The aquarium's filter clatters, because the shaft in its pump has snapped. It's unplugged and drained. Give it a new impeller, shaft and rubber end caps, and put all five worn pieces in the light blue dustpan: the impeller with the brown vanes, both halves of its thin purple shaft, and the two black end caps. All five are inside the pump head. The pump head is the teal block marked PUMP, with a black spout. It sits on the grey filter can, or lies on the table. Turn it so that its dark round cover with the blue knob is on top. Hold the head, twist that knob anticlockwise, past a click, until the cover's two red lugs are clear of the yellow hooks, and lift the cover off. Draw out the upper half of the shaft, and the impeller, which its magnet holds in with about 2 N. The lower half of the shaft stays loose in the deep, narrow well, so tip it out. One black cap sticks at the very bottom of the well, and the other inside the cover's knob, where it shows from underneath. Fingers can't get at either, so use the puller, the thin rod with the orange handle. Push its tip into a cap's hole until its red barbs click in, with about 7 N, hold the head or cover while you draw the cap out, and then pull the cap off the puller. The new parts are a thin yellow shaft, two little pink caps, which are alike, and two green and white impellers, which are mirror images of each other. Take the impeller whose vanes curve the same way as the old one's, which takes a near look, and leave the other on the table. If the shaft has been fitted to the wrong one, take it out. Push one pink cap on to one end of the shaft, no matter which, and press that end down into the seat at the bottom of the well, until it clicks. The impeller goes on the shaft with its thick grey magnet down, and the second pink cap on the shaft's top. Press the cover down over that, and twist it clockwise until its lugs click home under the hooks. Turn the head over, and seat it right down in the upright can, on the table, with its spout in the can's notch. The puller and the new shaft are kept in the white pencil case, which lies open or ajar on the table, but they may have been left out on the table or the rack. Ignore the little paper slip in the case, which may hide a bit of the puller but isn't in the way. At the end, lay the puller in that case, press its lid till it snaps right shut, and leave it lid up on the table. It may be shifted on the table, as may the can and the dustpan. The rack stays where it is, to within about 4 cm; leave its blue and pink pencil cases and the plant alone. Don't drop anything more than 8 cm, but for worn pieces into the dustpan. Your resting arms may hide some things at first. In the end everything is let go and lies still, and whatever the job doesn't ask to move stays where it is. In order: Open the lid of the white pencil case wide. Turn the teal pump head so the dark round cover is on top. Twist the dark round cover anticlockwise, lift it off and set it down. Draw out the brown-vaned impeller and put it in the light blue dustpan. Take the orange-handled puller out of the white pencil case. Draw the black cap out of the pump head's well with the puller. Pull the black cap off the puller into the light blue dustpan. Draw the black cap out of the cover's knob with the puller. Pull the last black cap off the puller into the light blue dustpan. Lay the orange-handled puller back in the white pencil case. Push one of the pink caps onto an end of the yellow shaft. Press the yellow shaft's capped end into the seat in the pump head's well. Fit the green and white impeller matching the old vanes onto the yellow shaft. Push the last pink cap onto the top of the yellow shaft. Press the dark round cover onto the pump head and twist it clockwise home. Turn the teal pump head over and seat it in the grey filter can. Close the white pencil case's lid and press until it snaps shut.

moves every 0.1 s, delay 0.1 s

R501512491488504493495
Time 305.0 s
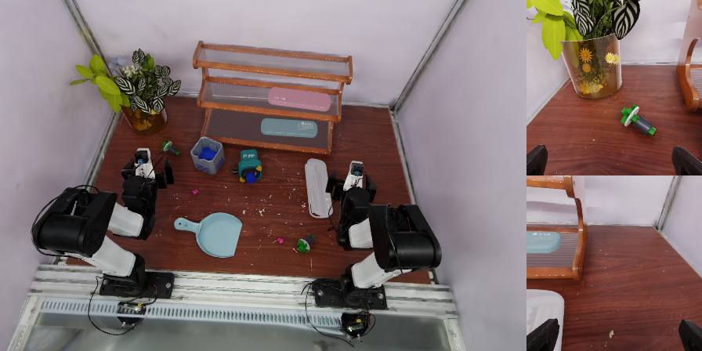C560 R576696369523524594597491479095 L414690377486516598599512513096

R503524481475509486495
R496516476469511479500
R492505475467512474500
R487499474466511471500
R488499470464512469500
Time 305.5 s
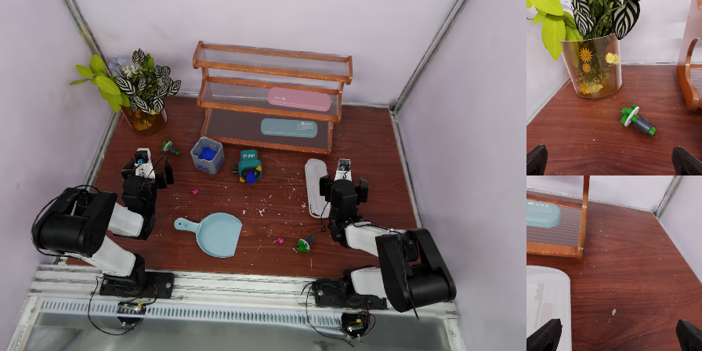C560 R568694366533541585593469479091 L414690377486516598599512513096

R488502468463513468500
R488501467464513468500
R489503466464513467500
R490501464465512466500
R487500465465512465500
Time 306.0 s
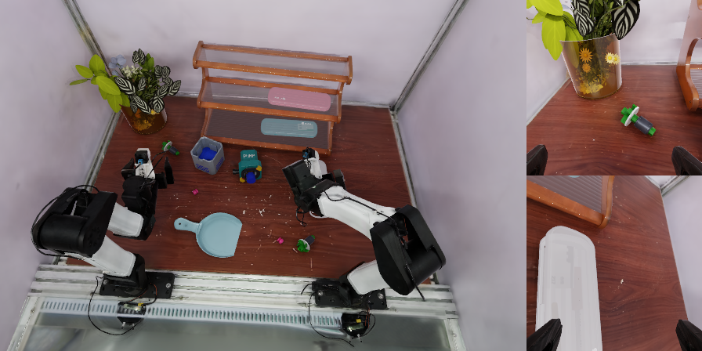C560 R553694362553560560577437494091 L414690377486516598599512513096

R484498467464511463500
R476505477469508467500
R470510485474505471500
R484505487482504480500
R500496486488503486500
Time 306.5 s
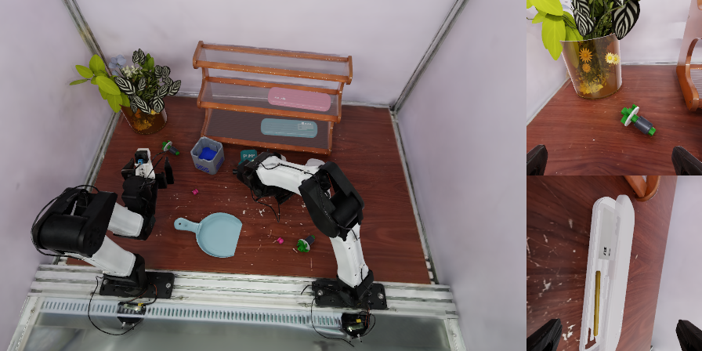C560 R535702360573558537556419515091 L414690377486516598599512513096

R513487485492503490500
R512486490495502492500
R509488493497501494500
R507489495497501494500
R506490496497500495500
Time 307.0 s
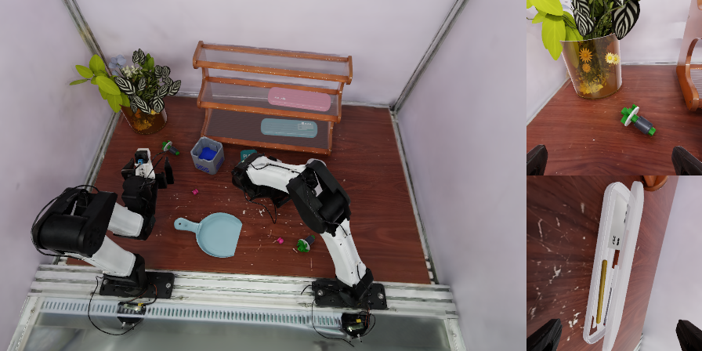C560 R537701357576556533553417518091 L414690377486516598599512513096

R506492497498500496500
R505495497498500496500
R504497498499500497500
R502498499
hold
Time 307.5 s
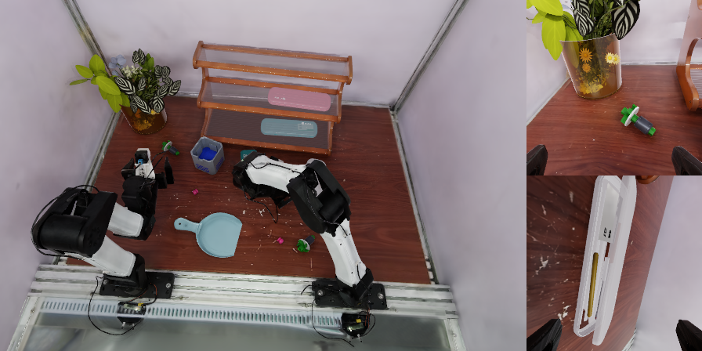C560 R538699356578554531550416520091 L414690377486516598599512513096

hold
hold
hold
hold
hold
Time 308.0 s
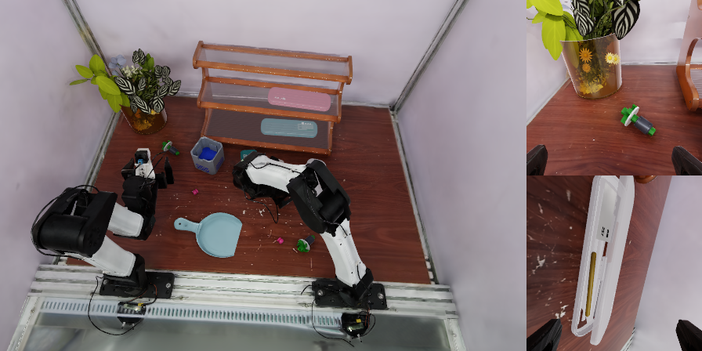C560 R538699356579553531550415520091 L414690377486516598599512513096

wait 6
R501503503500499501500
R502506506
R505509508
R510511510
R513513509
R514514509
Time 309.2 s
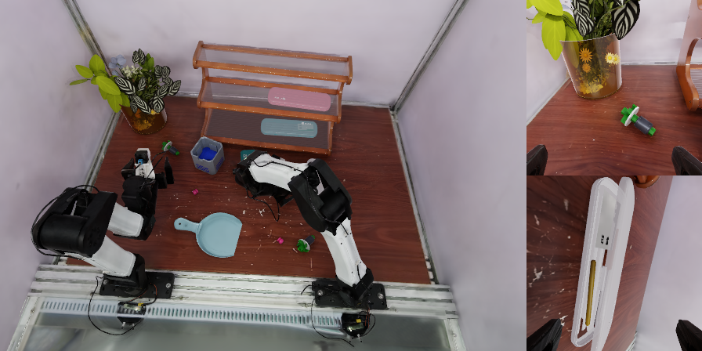C560 R541701359579554531550416519091 L414690377486516598599512513096

R514512508
R514509507
R515505505
R515500504
R515494503502498502500
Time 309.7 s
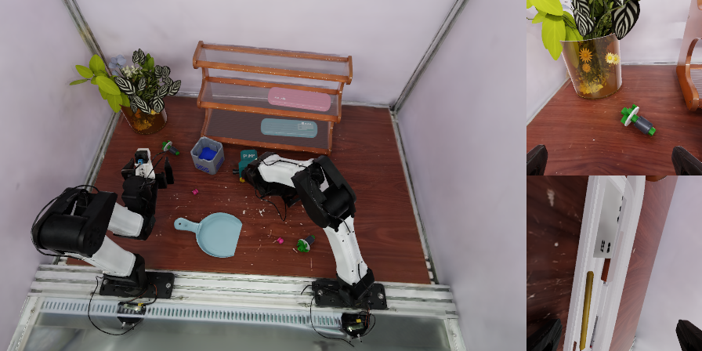C560 R548706360580553529548415522091 L414690377486516598599512513096

R514489504503498502500
R513486503503498502500
R514487503
R515483502501498500500
R515478502
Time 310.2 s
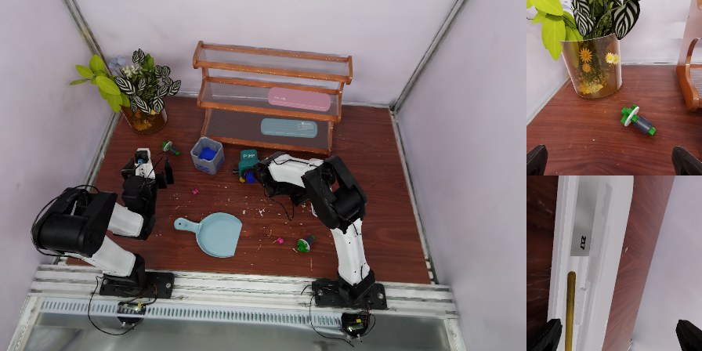C560 R554703361580553529548415521091 L414690377486516598599512513096

R516473503
R517471503
R520472504501497501500
R522475505501497501500
R525481505501496501500
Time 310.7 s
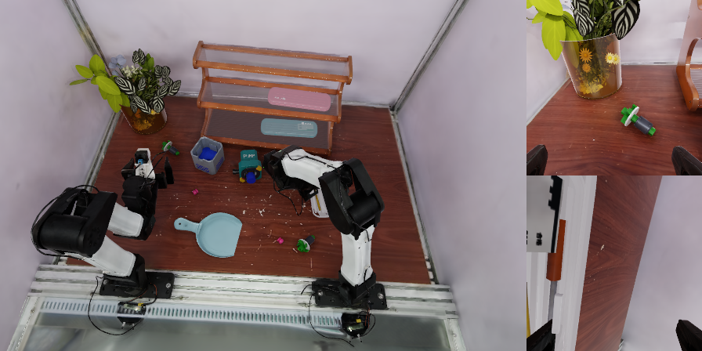C560 R560695362579553530549415521091 L414690377486516598599512513096

R526486506502496501500
R526492507503496501500
R526496509504497501500
R525501509504497502500
R524504509505497502500
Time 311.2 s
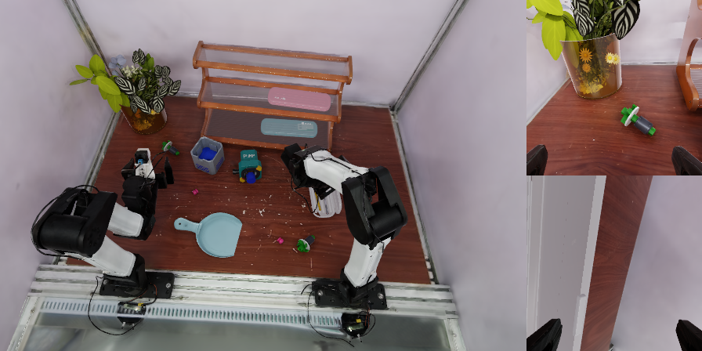C560 R573693362579554529549416521091 L414690377486516598599512513096

R522506506504497501500
R519506504503498501500
R512494503502498501500
R507482501502499501500
R502476503505499502500
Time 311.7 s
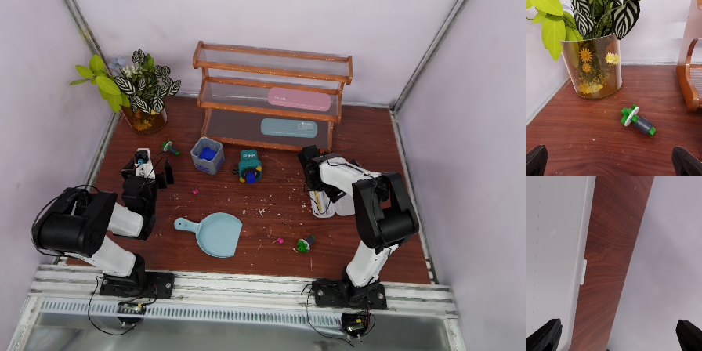C560 R581696361580554528548416523091 L414690377486516598599512513096

R500475505506499502500
R498481505505499502500
R499486505504499501500
R499489503504499501500
R499490503504499501500
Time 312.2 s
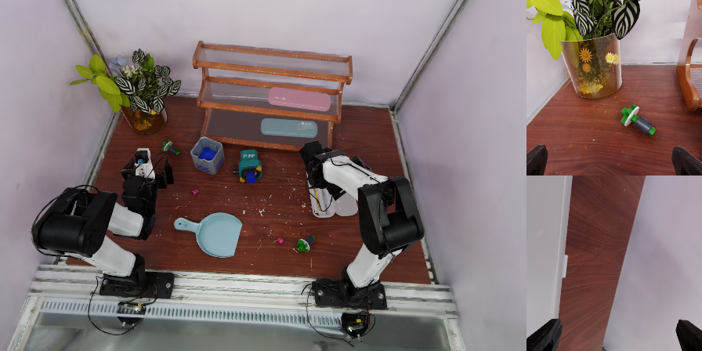C560 R581692361579554529549416522091 L414690377486516598599512513096

R499490503504499501500
R499490504504499501500
R499491503504499501500
R499494503503499501500
R499498503
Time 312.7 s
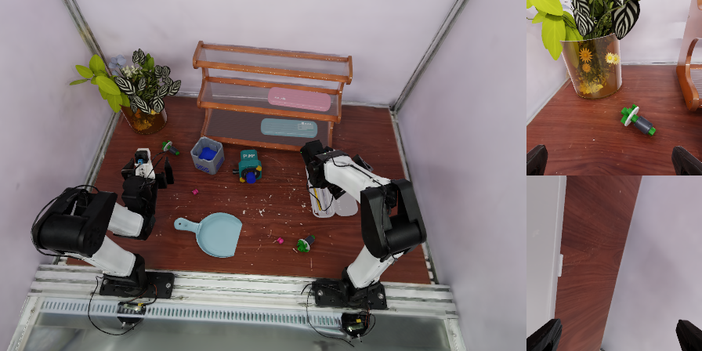C560 R581690361579553531549415521091 L414690377486516598599512513096

R499500502
R500501502
hold
hold
hold
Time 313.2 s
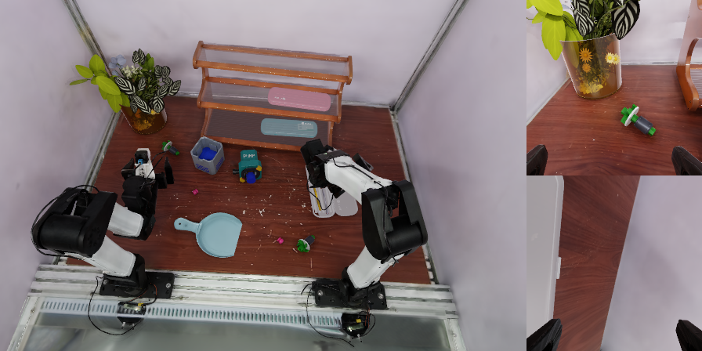C560 R581689362579553532549415520091 L414690377486516598599512513096

hold
R500502499
R485499495497503507494
R469497492494506514494
R446496499494507522500
R430502503493506527500
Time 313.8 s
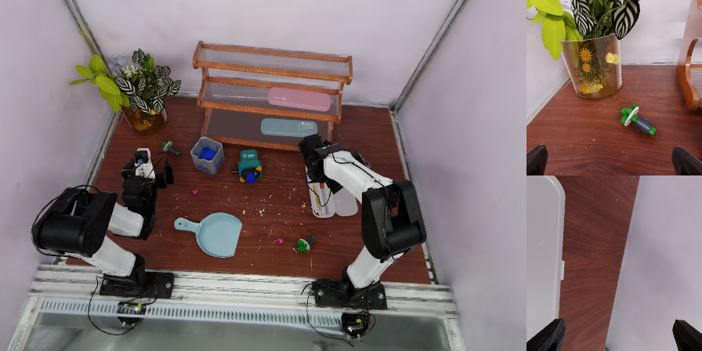C560 R570684366571562532561422516086 L414690377486516598599512513096

R423510503491506529500
R421513502491506529500
R420515503491506529500
R419516503491505529500
R419517504491505529500
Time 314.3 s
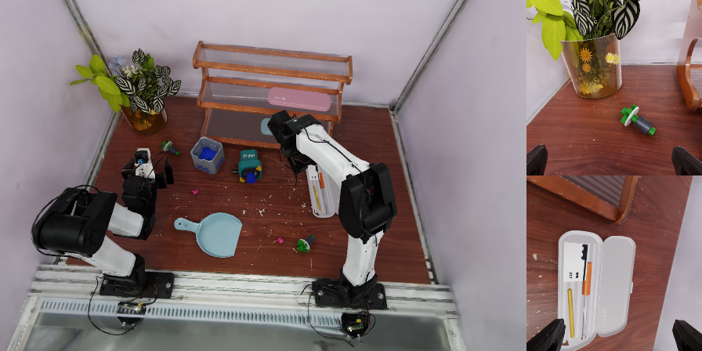C560 R542684375548582532583446514086 L414690377486516598599512513096

R419518504491505529500
R418520505491504529500
R416521506491504529500
R416524507492503528500
R416526508493503528500
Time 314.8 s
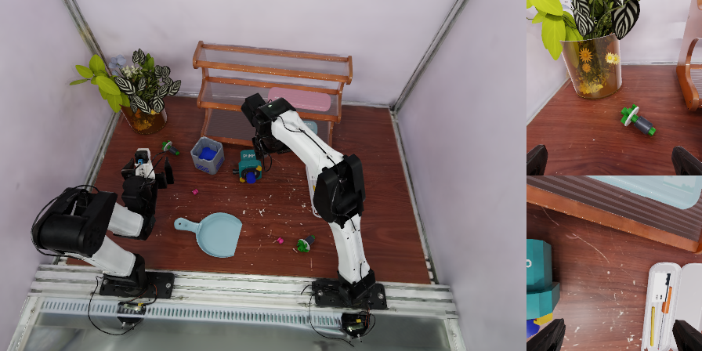C560 R512686384516593531597479512085 L414690377486516598599512513096

R431530505493502522500
R445531505494501517500
R465525501495500511500
R478517499496500507500
R485511497497500505500
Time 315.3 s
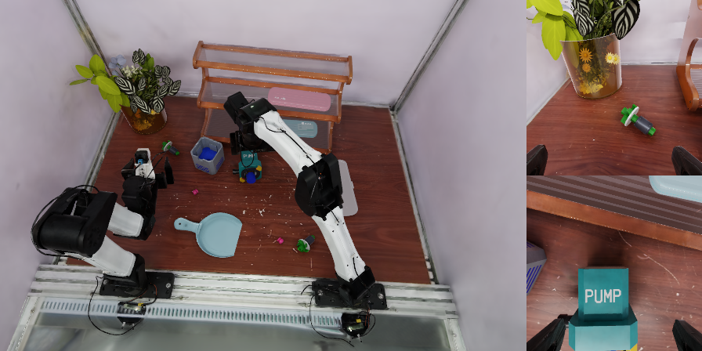C560 R496692387500596529599497511085 L414690377486516598599512513096

R487510497497500503500
R488510497497499503500
R488510496497499503500
R491512495496499501500
R494510496
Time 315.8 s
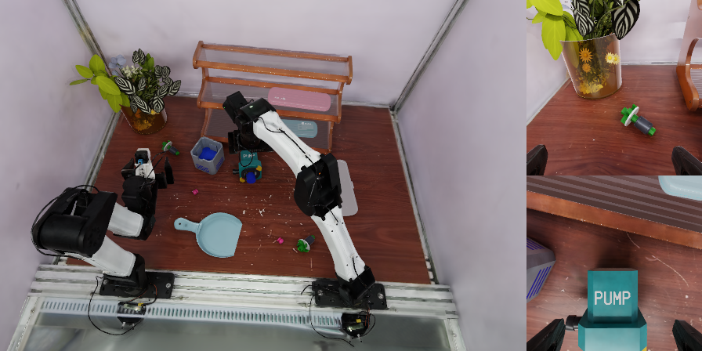C560 R493693387497596528599500511085 L414690377486516598599512513096

R497506498
hold
R502497500
R502497500
R502498500
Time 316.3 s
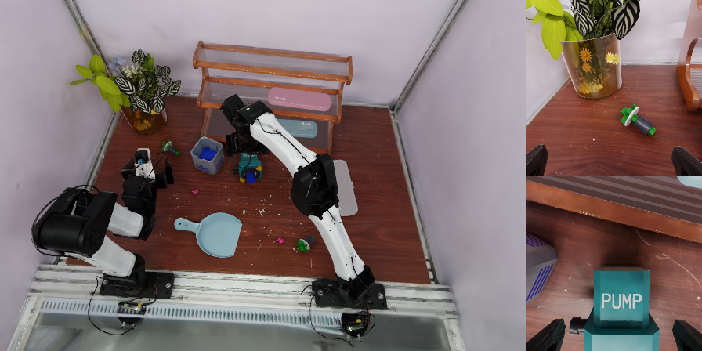C560 R492695387497596526599501511085 L414690377486516598599512513096

R502499500
R502500500
hold
hold
hold
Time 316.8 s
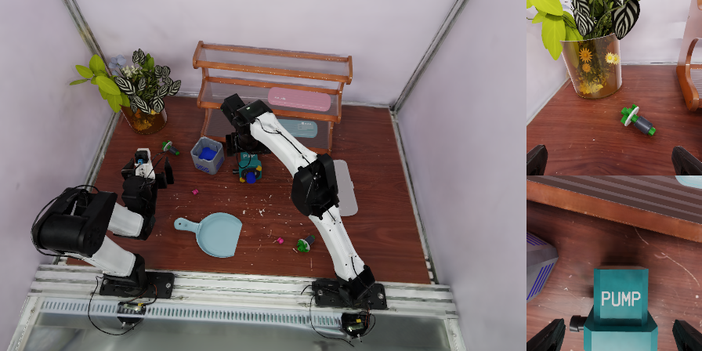C560 R492695386497597526599500511085 L414690377486516598599512513096

R500503503502500501500
R498505506
R498513508
R498516510503500502500
R498524509
R499528508
R499522510502500501500
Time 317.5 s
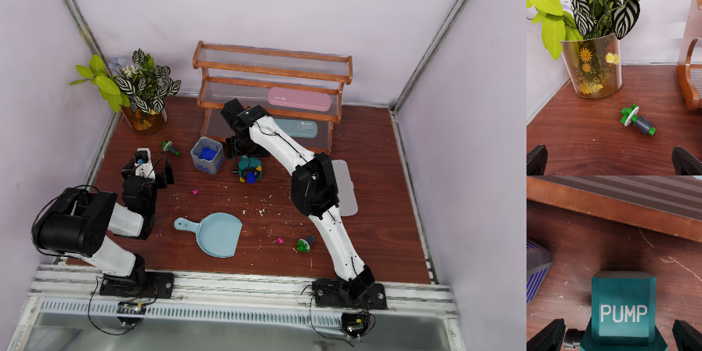C560 R491702387497597525599500511085 L414690377486516598599512513096

R499521511
R501520508501500500500
R502521504
R502516503
R502511502
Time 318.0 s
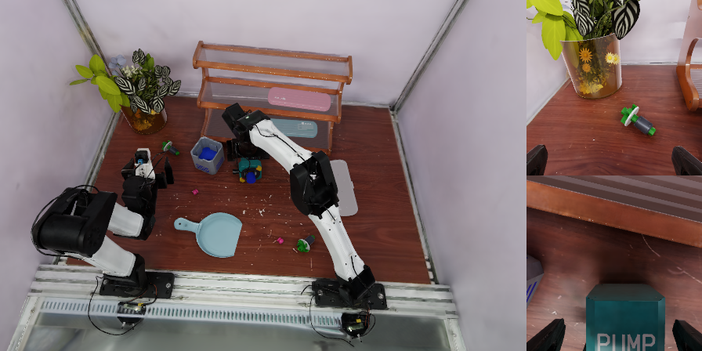C560 R491706389496596527599501510085 L414690377486516598599512513096

R502508502500499499460
R502508502500499499460
R503508502499499498460
R501508501499499499460
R501508501499499499460
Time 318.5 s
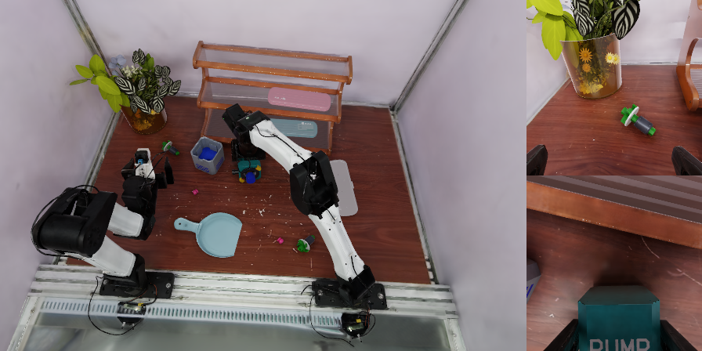C560 R491706389497596527599500511058 L414690377486516598599512513096

R501508501499500499460
R501505501
R501503501500500500490
R501497501
R501492501501500500490
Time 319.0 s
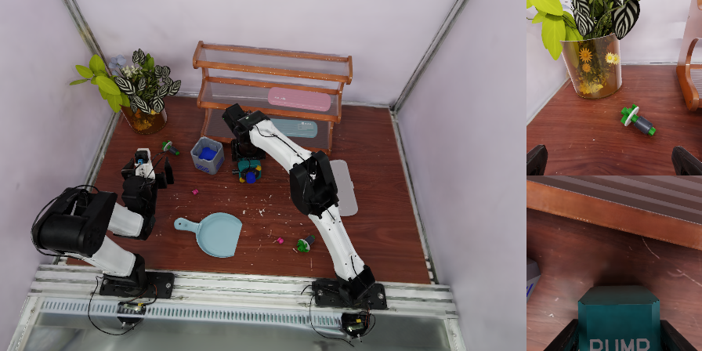C560 R491706389497596527599500511058 L414690377486516598599512513096

R501484499501499500490
R501476497501497500490
R494472492501488500490
R488467488501480501490
R476469481502468502490
